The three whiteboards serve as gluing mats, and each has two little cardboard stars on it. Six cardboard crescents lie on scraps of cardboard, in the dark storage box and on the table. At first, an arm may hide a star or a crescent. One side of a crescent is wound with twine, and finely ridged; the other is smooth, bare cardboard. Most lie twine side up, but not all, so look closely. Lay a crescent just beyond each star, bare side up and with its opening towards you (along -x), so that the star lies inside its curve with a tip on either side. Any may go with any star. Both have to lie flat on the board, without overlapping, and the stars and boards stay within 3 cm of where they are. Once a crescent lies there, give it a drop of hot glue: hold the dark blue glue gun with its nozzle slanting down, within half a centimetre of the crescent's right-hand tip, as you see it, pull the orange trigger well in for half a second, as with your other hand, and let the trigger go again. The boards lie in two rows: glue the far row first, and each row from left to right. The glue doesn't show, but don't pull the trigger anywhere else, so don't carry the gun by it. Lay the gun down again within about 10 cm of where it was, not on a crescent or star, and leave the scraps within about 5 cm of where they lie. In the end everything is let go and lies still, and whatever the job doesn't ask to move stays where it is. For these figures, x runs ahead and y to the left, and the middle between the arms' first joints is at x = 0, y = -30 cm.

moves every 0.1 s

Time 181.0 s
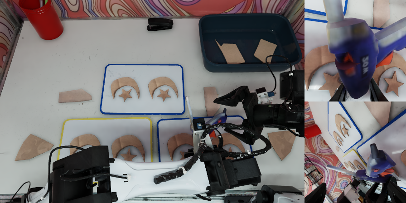C563 R547646312429564529541571442096 L536668292509582557598483509034

R524476473491503493500 L502459508505508500490
R533479474490507494500 L513456508505512499490
R537487474490508494500 L525459508505513498490
R539502473488508495500 L533466509505514497490
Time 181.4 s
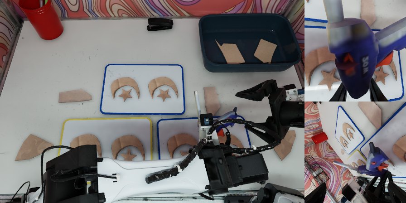C563 R557633309434566536537571439096 L539660291515582555598481501034

R538511473487507495500 L537477510505515498490
R539513475488507496500 L539491510505516501490
R532516479489505496500 L535502509505514502490
R533518479489505496500 L538507508505514502490
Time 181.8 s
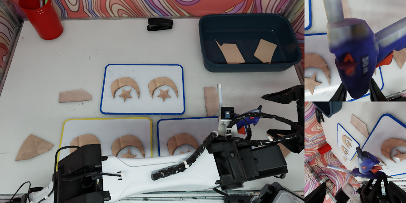C563 R572631305442568544526568431096 L551655291527582551596477487034

R535519479490505496500 L540506508505515501490
R532519480489504496500 L539501509505513499490
R530525481489504496500 L539504509505514499490
R525529482489504497500 L537507510505514499490
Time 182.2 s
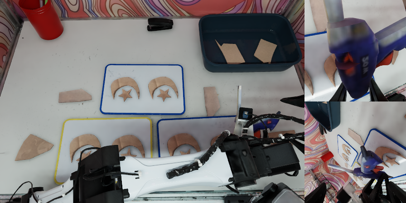C563 R584633303449570550520567428096 L562657291534582546594476474034

R525531483489505498500 L537509510505513498490
R515529484489502499500 L526508509505509499490
R506533485490500499500 L519508509505508498490
R502535486490500500500 L516507509505507498490
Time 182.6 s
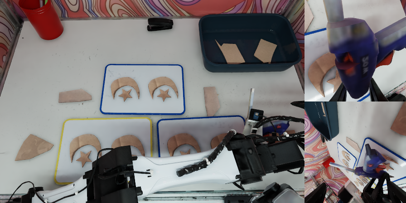C563 R590636302453571553516566426096 L568660291538582542591475466034

R501537486490501500500 L516507510506507497490
R502533487490502499500 L514511511506506497490
R502530487490502499500 L513514510506505498490
R501528487490502499500 L511515510505505499490
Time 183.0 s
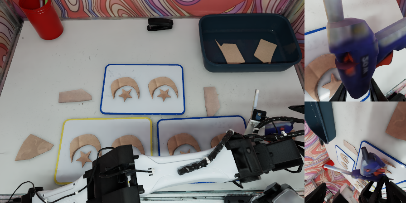C563 R591640301456571554514565425096 L570662291541582540589474461034

R501528487490502500500 L512512510505505498490
R500529487490502500500 L511512510505504498490
R499528487490502501500 L510513510506504498490
R498525487490501500500 L509511510506503498490
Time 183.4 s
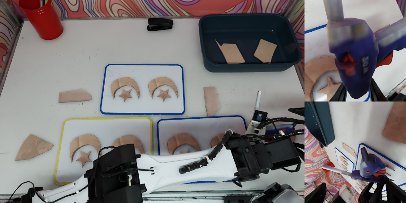C563 R592643301457572555512565425096 L572664291543582538587473458034

R497522487490500501500 L508509510506502499490
R497520487490499501500 L508505511506501498490
R496520487490499501500 L508503511506501498490
R496520486490499501500 L508503511506500498490
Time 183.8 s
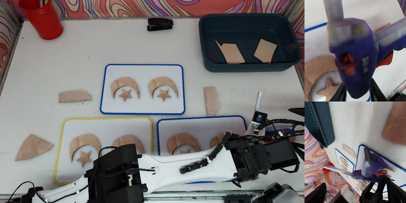C563 R592644301458572555512565425096 L572665291544581538586473457034

R495520486490499501500 L507503511505500498490
R496517488491499501500 L506503510505500499490
R498511492493499501500 L504500509504499499490
R499507495496499501500 L503496506504499499490
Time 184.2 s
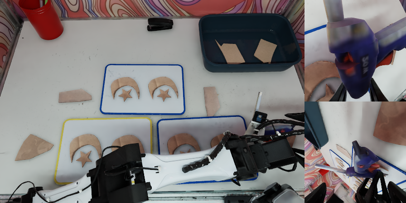C563 R592648299458575551512560421096 L573668292544581540586475456034

R498504497 L503493503502499498490
R498502498 L503492501
R498500499 L502493500
L501495499
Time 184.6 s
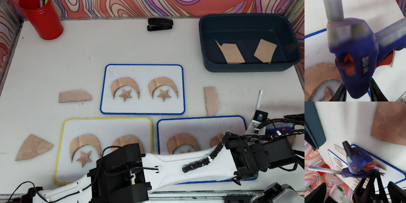C563 R592649298457576549512558420096 L573667293544579541586475456034

L501496499
L500497499
L500497499
L500498499
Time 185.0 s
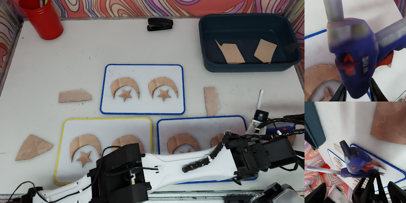C563 R591649298457576549512558420096 L574667293545579541586474456034

L499498499
L499499499
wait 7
R496511505 L499503500
R493520509 L500506500
R494520509 L500506500
R498516513 L500507500
